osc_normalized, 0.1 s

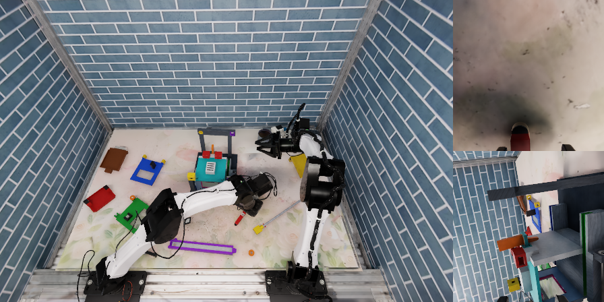R 473 -212 174, 23 93 -28, -14 -25 -96, 33. L 266 -169 29, 22 -18 -96, -61 -79 1, 39. Camera -120 -86 875, 63 1 -78, 0 -100 -2

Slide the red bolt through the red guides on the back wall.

[0.000, 0.000, 0.000, 0.000, 0.000, 0.000, 0.29, 0.000, 0.000, 0.000, 0.000, 0.000, 0.000, 0.18]
